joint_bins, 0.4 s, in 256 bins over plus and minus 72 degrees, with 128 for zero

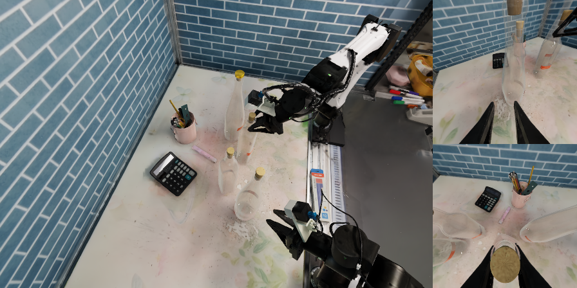R joints 54 83 71 -39 32 32, 297 -58 233, 74 11 -66, 16 -99 2, 32. L joints -26 12 24 -35 -1 4, 192 212 209, 84 -40 -37, -46 -89 -8, 31. Camera 307 383 795, 13 -52 -85, -97 -24 0

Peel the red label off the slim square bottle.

127 107 118 130 110 107 0 92 150 110 173 127 121 83
